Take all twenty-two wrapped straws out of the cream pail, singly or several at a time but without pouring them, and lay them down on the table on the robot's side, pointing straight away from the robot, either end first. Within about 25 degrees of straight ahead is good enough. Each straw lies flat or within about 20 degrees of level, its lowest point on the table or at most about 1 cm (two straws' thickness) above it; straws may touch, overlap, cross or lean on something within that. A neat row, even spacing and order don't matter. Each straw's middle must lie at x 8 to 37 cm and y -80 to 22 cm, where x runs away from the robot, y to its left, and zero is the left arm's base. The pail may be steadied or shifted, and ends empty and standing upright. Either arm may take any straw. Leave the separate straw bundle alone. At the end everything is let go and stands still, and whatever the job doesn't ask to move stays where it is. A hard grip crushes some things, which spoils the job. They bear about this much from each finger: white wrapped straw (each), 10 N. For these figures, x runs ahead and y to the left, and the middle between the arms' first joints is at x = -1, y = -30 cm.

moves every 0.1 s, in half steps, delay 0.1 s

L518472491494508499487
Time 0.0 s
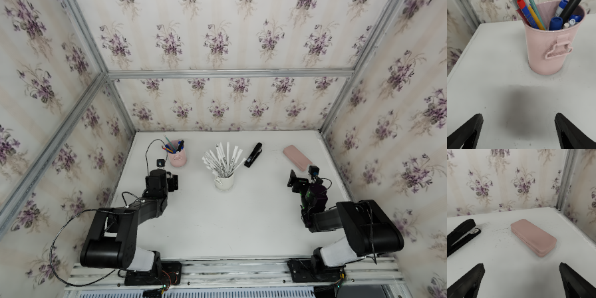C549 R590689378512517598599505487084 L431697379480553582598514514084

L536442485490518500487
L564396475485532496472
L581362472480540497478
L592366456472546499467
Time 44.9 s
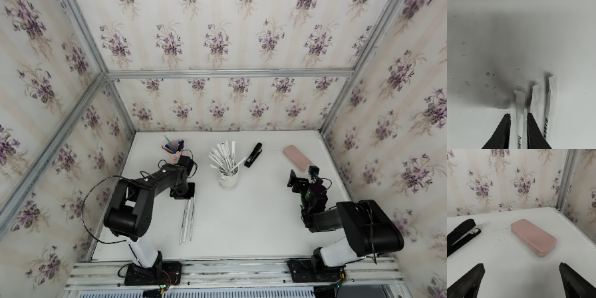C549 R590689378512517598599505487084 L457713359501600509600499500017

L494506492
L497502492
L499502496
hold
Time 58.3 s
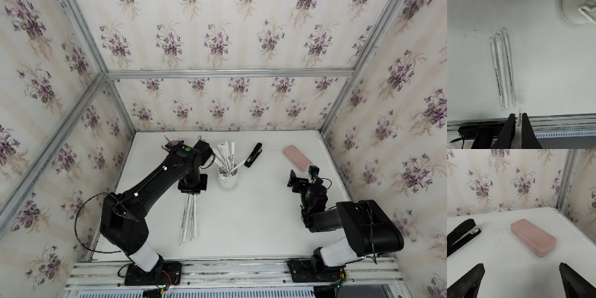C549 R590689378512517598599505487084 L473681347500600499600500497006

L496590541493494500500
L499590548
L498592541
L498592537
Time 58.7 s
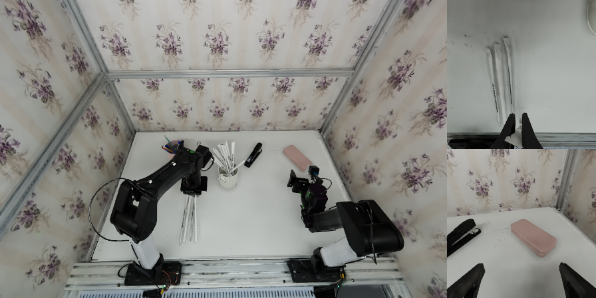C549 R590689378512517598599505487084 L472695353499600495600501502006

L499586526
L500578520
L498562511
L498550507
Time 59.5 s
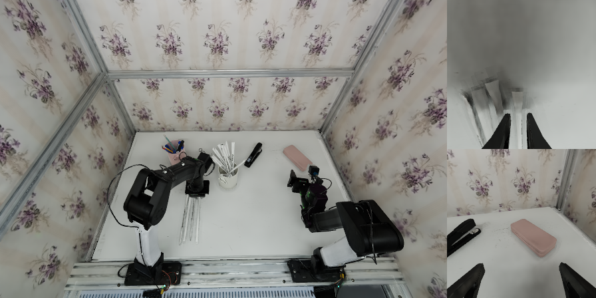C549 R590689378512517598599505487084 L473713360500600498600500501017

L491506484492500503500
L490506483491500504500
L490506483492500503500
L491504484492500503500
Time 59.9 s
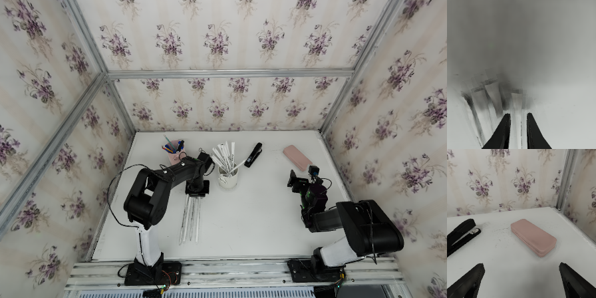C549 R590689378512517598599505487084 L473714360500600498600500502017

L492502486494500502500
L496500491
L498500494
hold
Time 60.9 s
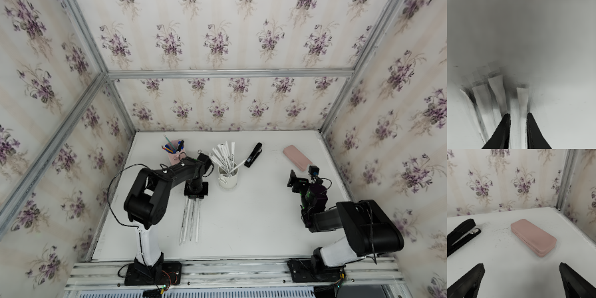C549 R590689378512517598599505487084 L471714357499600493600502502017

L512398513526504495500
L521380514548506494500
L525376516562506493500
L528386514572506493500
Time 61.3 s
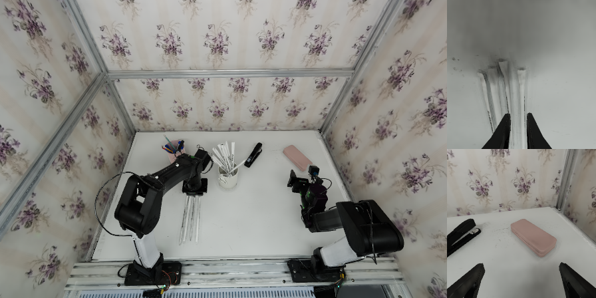C549 R590689378512517598599505487084 L472702357501600505600499499017

L527394520577502493500
L527396530580500490500
L530390537584500489500
L540394540588500487500
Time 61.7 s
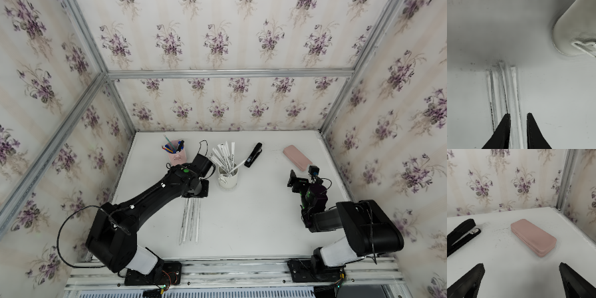C549 R590689378512517598599505487084 L475688354505594535600498492017

L548398541589500486500
L564416539590498483505
L574426539593498481505
L583432538593496478507
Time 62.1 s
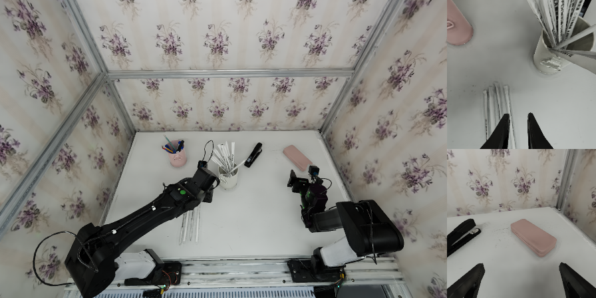C549 R590689378512517598599505487084 L482682355510576565599500484021

L586426538594496472505
L578414541587494470505
L568414537577494470500
L544414532558492471500
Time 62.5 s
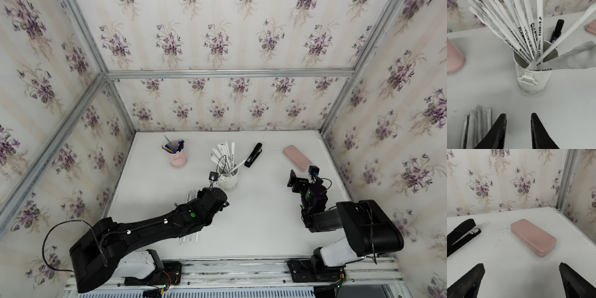C549 R590689378512517598599505487084 L494683356516550585598503479028

L528418524542492473500
L513426518530492477500
L510442510521494482500
L509456506516496485500
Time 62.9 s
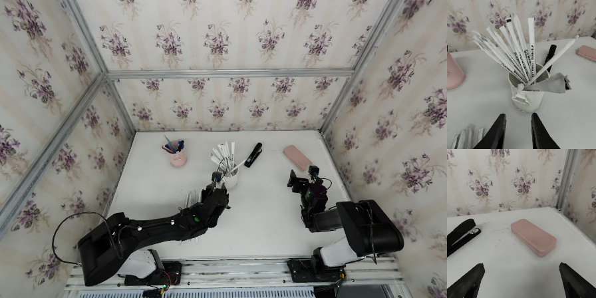C549 R590689378512517598599505487084 L497678359517535592598501481028

L508462504513498488500
L508468504510498490500
L504476502507498492500
L504484502505500494500
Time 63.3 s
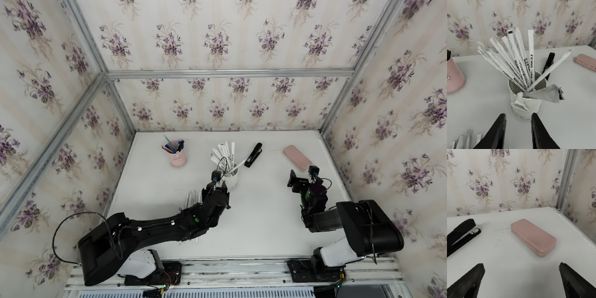C549 R590689378512517598599505487084 L498675359517530594598498483028

L503488500
L503492500
hold
hold
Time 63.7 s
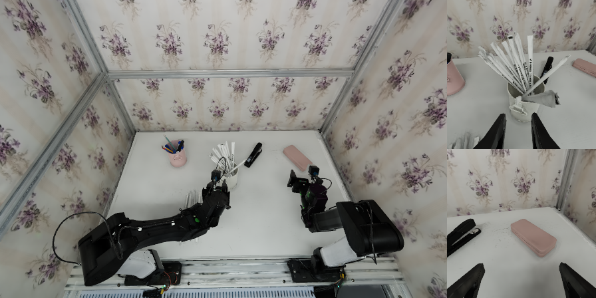C549 R590689378512517598599505487084 L498673360518527595598497483028

hold
L501502512
L505506524
L510512540
L513518555
L519514556
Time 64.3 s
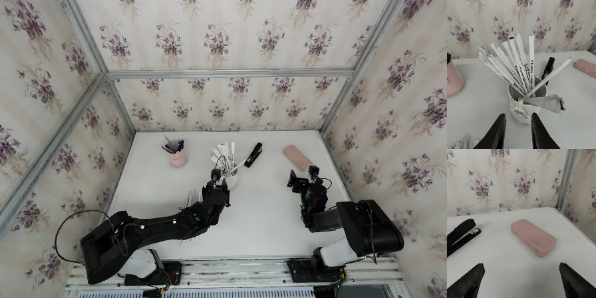C549 R590689378512517598599505487084 L498674362517528595599497483028

L521506552
L521500534500504497479
L517498522500504497479
L514498512500504497490
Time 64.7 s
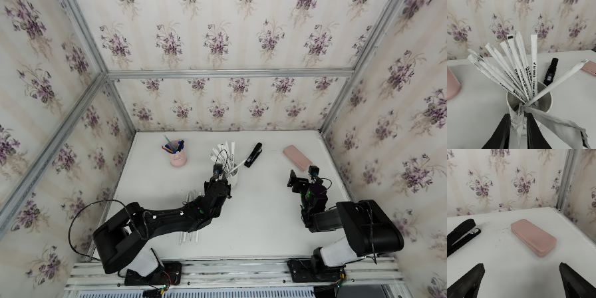C549 R590689378512517598599505487084 L499676369516528595599497484012

L510500510
L509502508
L507502510
L506502508
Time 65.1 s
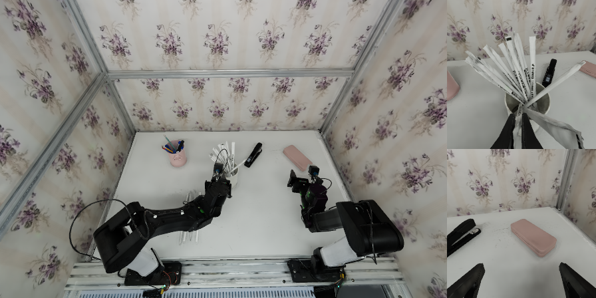C549 R590689378512517598599505487084 L500676369517527595598497483006

L505502506
L504504502
hold
hold
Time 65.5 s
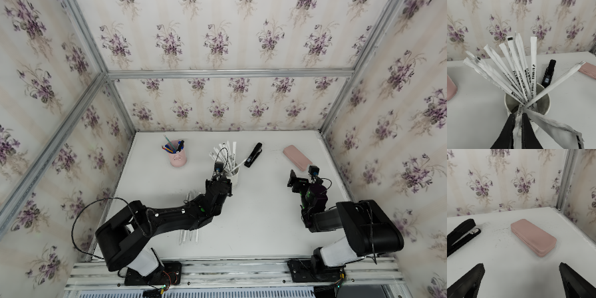C549 R590689378512517598599505487084 L501676370518527594598496482006

hold
hold
hold
L497488492
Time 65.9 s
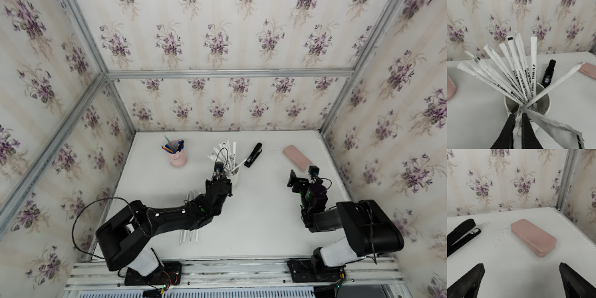C549 R590689378512517598599505487084 L501676370518527594598496482006

L496474485
L493446470496500501500
L487420460
L484392445494498499500
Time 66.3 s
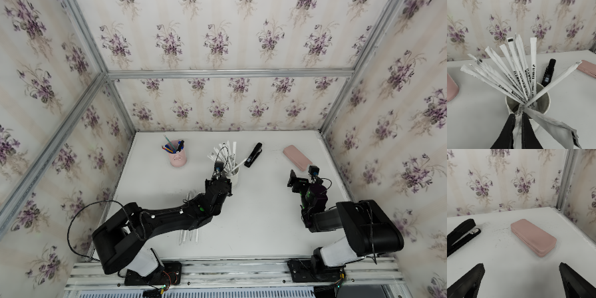C549 R590689378512517598599505487084 L501672369519529594598497481006

L476390438492496503500
L469394431489494506500
L463402428489494508500
L458408424488494511500
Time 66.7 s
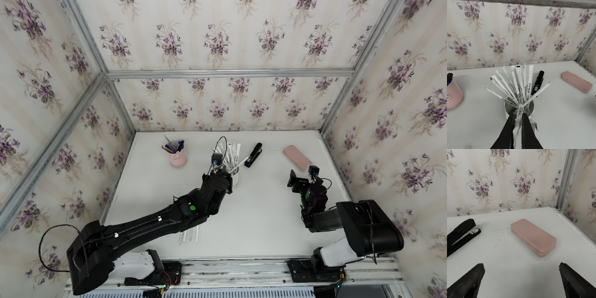C549 R590689378512517598599505487084 L501650360522527594597492479006

L453412423488492514500
L443420437483496518500
L435430449478502521500
L430468477467512530500
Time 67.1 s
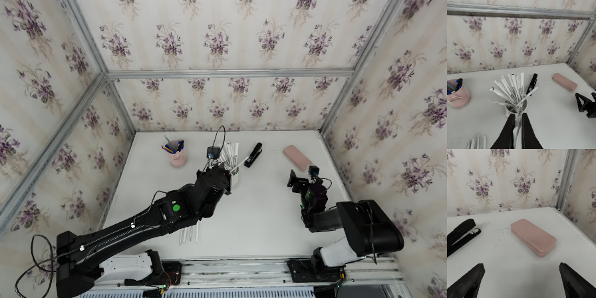C549 R590689378512517598599505487084 L499631350524530592597492477006

L436504495456524535500
L456560518447536539500
L488604524440548543500
L515634526436554541500
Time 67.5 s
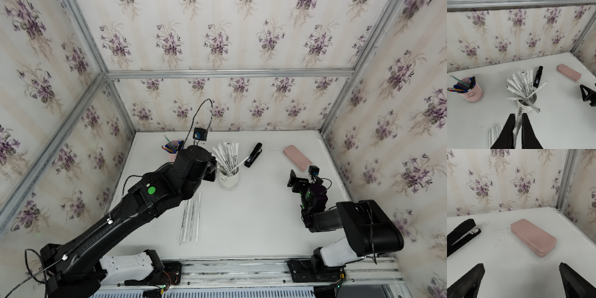C549 R590689378512517598599505487084 L489625354526547584596498472006

L529636526436558535500
L529606516449552525500
L525578506459546518500
L516540491476532511500
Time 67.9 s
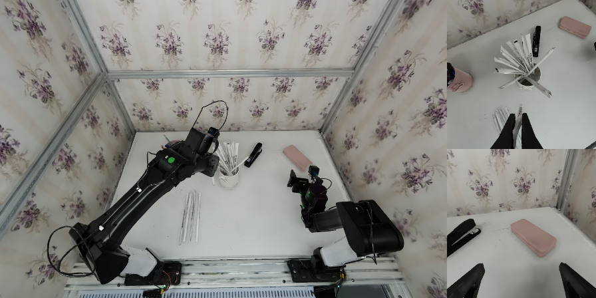C549 R590689378512517598599505487084 L491646363530575559588502452006

L508514484488520504500
L500502480494512502500
L495498484498506501500
L493496488
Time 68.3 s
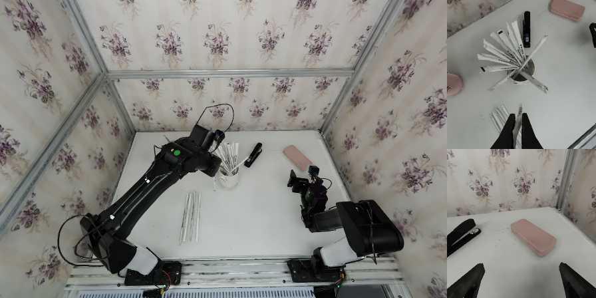C549 R590689378512517598599505487084 L494649363534580550582501443006

L492496489
L493496490
L494494492
L494494495
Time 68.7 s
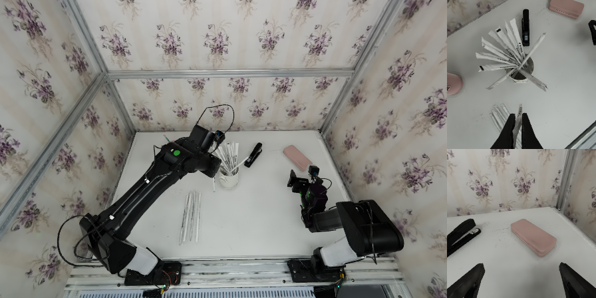C549 R590689378512517598599505487084 L493649362534580549582501443006

L495498496
hold
hold
L498504501
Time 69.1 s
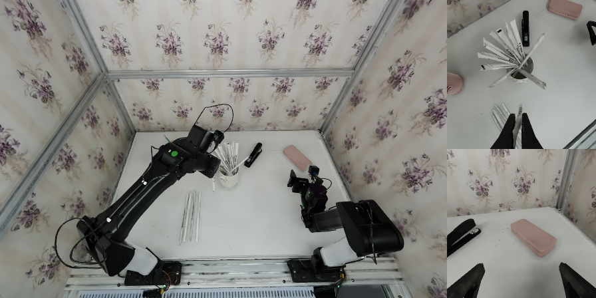C549 R590689378512517598599505487084 L493648361534580550582501442006

L498506501
L500504500
L500504500
L501504502
L501504502
L501504502
L478520491488490504500
L456534481478482507500
L424554465463468510500
L403566453452458513500
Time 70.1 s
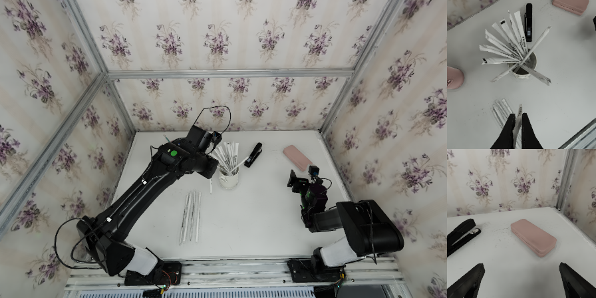C549 R590689378512517598599505487084 L489651360530583547584500446006

L393570443446454515500
L389570435444452515500
L389572431442450516500
L390574430442450516500
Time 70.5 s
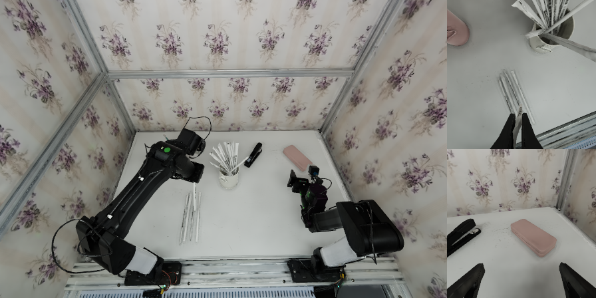C549 R590689378512517598599505487084 L472662355514594530595497468006

L399574431444454515500
L405578436444456515500
L430586457454466512500
L452592476464476509500
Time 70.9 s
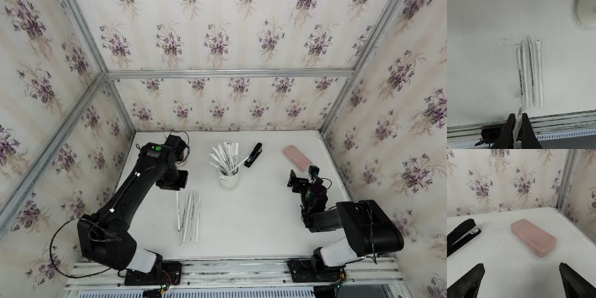C549 R590689378512517598599505487084 L455673347502600508600499493006

L476592505478486504500
L490588537490492503500
L499590556
L501598559
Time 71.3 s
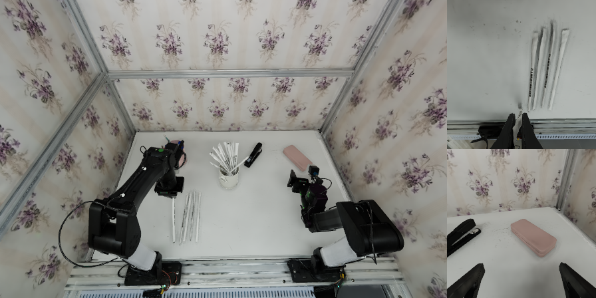C549 R590689378512517598599505487084 L451687347499600495600501500006

L501600552
L500598547
L502590539
L501584532
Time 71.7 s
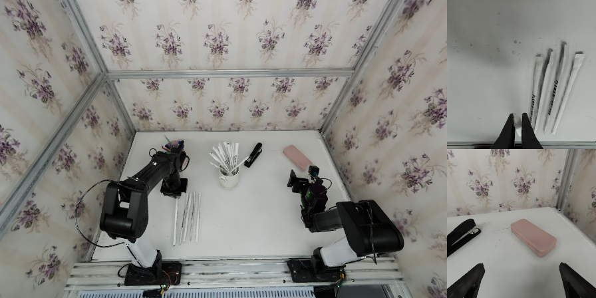C549 R590689378512517598599505487084 L451702354499600493600501501006

L501570524
L500558520
L499536516502500499512
L498522511502500499512
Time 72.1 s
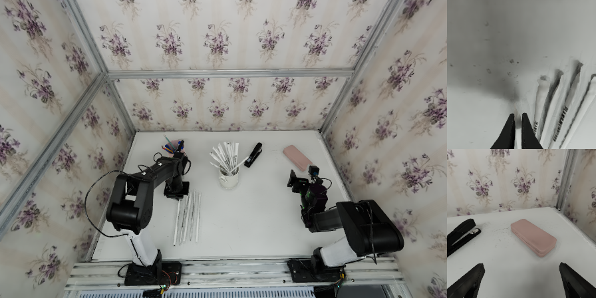C549 R590689378512517598599505487084 L451712357499600494600501501008

L498512504500500500507
L499512496
L498510491494500502500
L500510490493500500500
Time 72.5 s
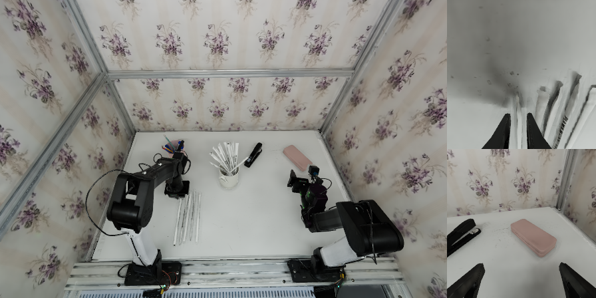C549 R590689378512517598599505487084 L451713359500600497600500501017

L500510490493500500500
L498508491494500502500
L500504493
L500500493
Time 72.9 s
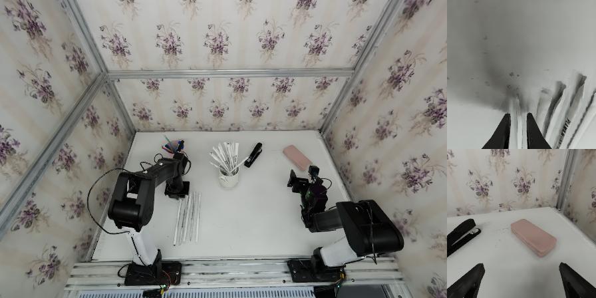C549 R590689378512517598599505487084 L451714359500600496600500501017

L501500494
L499500496
hold
hold
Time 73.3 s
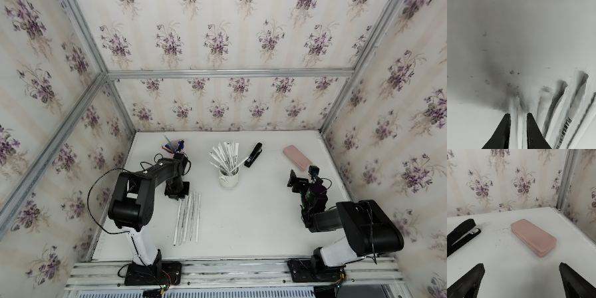C549 R590689378512517598599505487084 L451714358499600495600501501017

L500478500
L500456500502502499500
L510434503510508497500
L520412510522516496500
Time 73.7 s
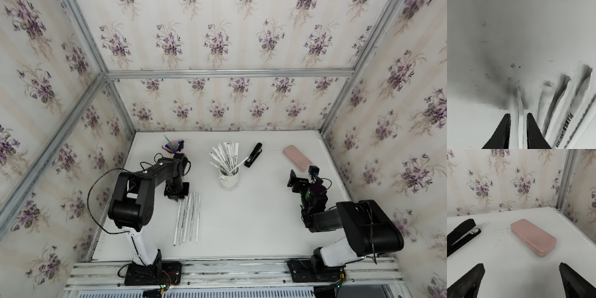C549 R590689378512517598599505487084 L450713356499600492600501501017

L538408511538530491500
L553412511549540489500
L560428507554548489500
L564440509558552487500
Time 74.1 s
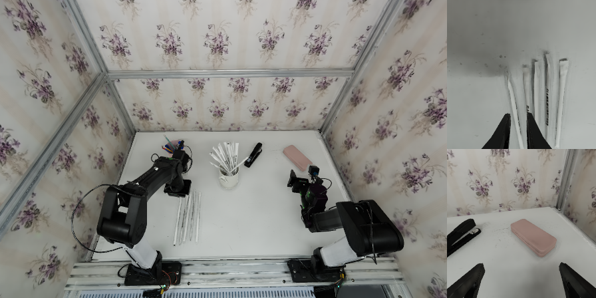C549 R590689378512517598599505487084 L455701355502600507599499488017

L567440520562554486500
L569436526565554484500
L573430531568554484500
L578426531570556483500
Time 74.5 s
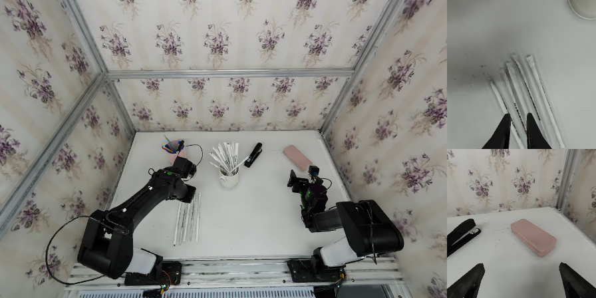C549 R590689378512517598599505487084 L463695353511595529593501462017

L580424530568556481500
L582420529570556480500
L583416528572556479500
L586412525573558481500
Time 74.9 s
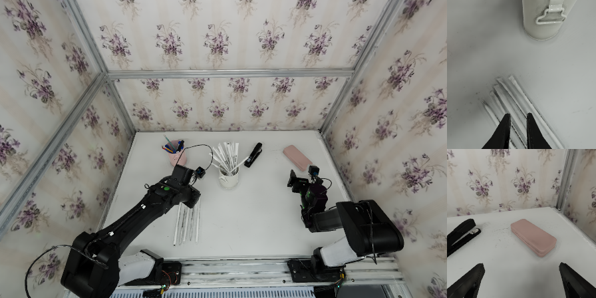C549 R590689378512517598599505487084 L472690352527584547580508441017

L585406524574558479500
L587402523576560478500
L588400521575560477500
L592398519576562475500
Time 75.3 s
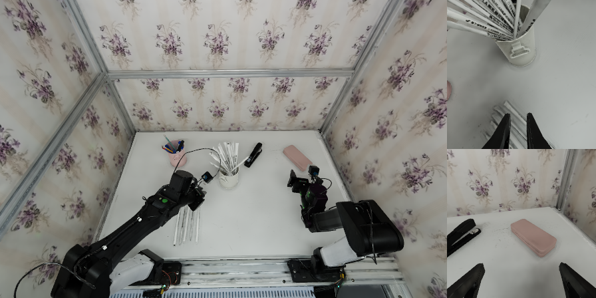C549 R590689378512517598599505487084 L482684353546568557563521425017

L598408527576562475507
L602420533576560475507
L596438538570554477508
L588442537566548478505
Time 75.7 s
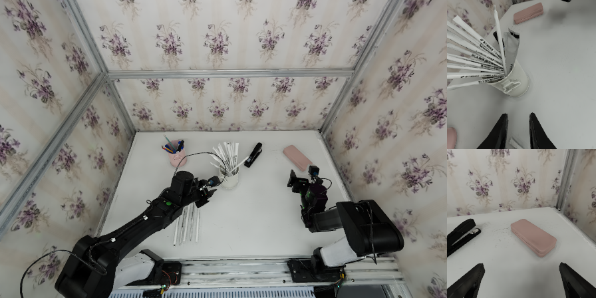C549 R590689378512517598599505487084 L493681356565551556544536417025

L563432528554534479500
L542424516546522481500
L528424507537514482500
L521434504529512486500
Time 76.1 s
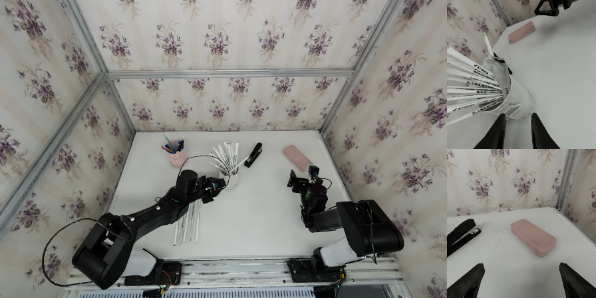C549 R590689378512517598599505487084 L500681360574540554534547418028

L517446500523510488500
L514452499520508490500
L513458500516506491500
L507468500512504493500
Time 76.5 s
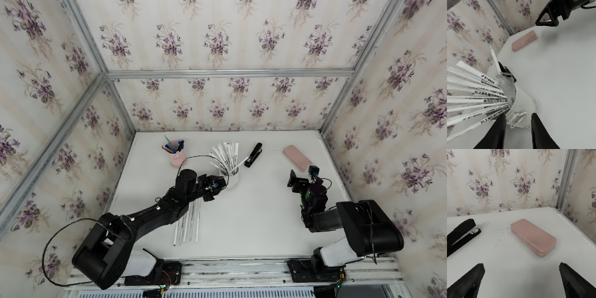C549 R590689378512517598599505487084 L502677361577534554533551420028

L504476499508502494500
L501484502505500496500
L500494500
hold
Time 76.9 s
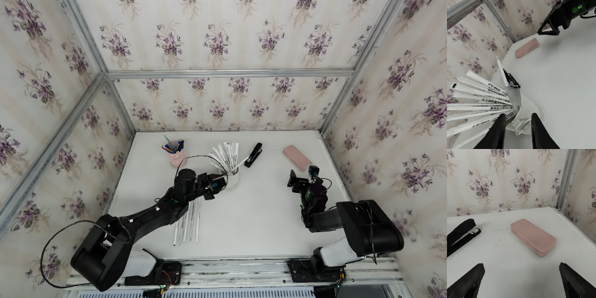C549 R590689378512517598599505487084 L503673361579529554533554423028

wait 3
L498504501
L498504501
L498504501
L498504501
hold
hold
L510508507
L521512512
L535516524
L544514535
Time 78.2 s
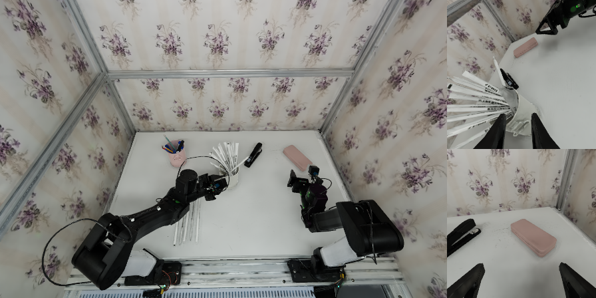C549 R590689378512517598599505487084 L504676360579531553532553421028

L544500542505498496500
L543490540506496495500
L528484531508496494481
L517482522506496495481
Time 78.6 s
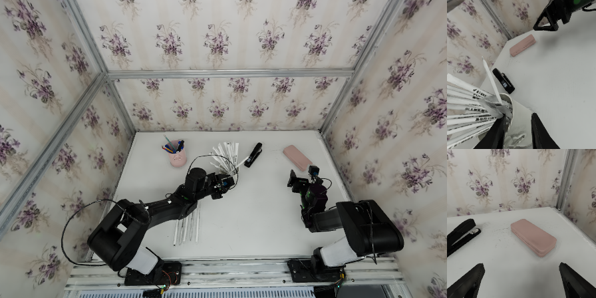C549 R590689378512517598599505487084 L510679364579533552531552420024

L505486516506498495490
L505488514505498496500
L505488514505498496500
L505488514
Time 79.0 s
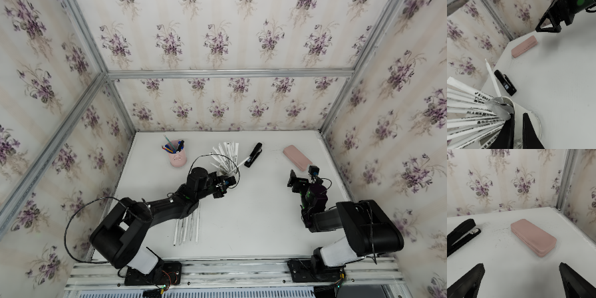C549 R590689378512517598599505487084 L511678365579532553532553421008

L504490512
L503494508
L501498504
hold
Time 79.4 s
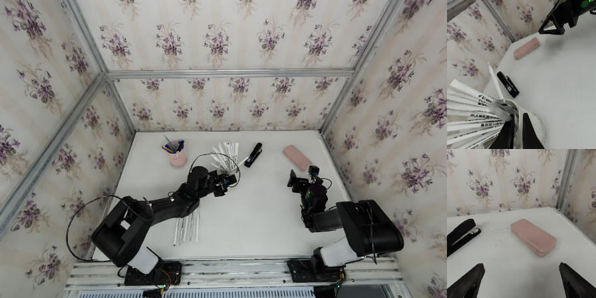C549 R590689378512517598599505487084 L512677366579530554533554422008

hold
L500500500500500500508
L500500500500500500508
L500500500500500500496
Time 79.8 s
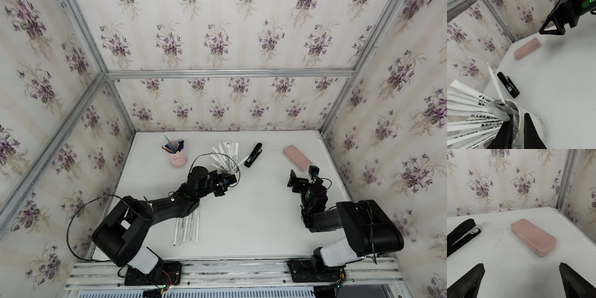C549 R590689378512517598599505487084 L512677366579529554533554423013

L500500500500500500492
hold
hold
hold
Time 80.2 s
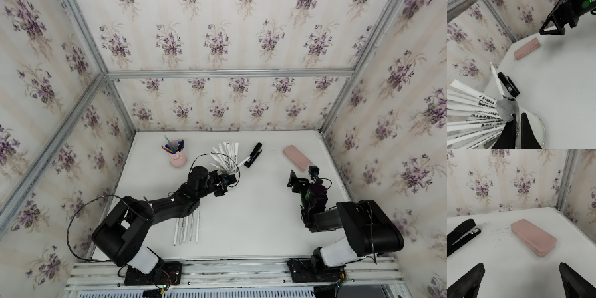C549 R590689378512517598599505487084 L512677366579529554533554423005

hold
L500486493
L499472486
L502442469497500500500
L501414452494502499500
L502390436493502500500
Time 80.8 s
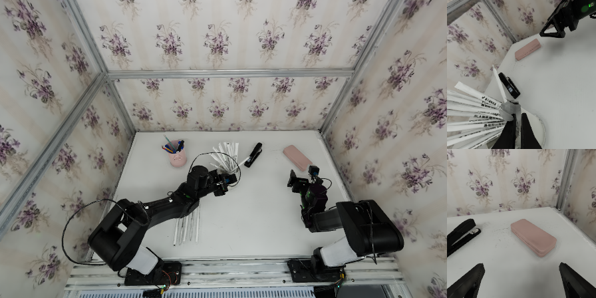C549 R590689378512517598599505487084 L512672365579529554534554423005

L499390428488500501500
L497404420485498506500
L493418418480498510500
L492424419480496513500
